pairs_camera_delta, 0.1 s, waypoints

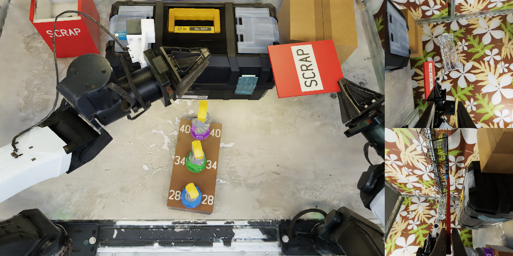R 290 -80 560, -55 -81 21, -3 27 96, 5. L 15 -116 491, 87 -46 17, 6 -25 -97, 28. Camera 721, 2 -35 -94

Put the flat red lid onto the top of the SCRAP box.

R: position x=-60 y=-20 z=-20 rotation rx=+0.0 ry=-4.9 rz=-9.6 grip=-5 | L: position x=-1 y=+1 z=+0 rotation rx=-0.2 ry=-0.1 rz=+0.1 grip=+1
